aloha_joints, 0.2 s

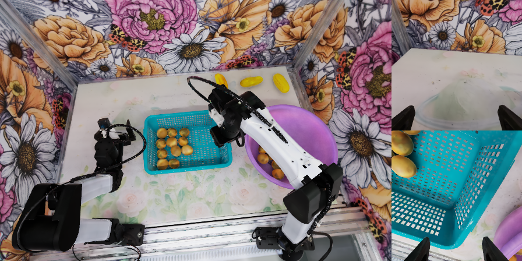R joints 34 112 107 -80 -2 5, 319 -83 162, 5 8 -100, 48 -88 -5, 59. L joints 0 90 20 56 -13 -4, 392 339 116, 95 22 -23, 23 -97 1, 93. Camera 45 4 822, 42 2 -91, 2 -100 -1
[0.003, 1.571, 0.352, 0.981, -0.234, -0.069, 1.00, 0.591, 1.950, 1.868, -1.403, -0.043, 0.091, 0.64]

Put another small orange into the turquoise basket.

[0.003, 1.571, 0.352, 0.981, -0.234, -0.069, 1.00, 0.378, 1.779, 1.724, -1.451, -0.065, 0.063, 0.65]
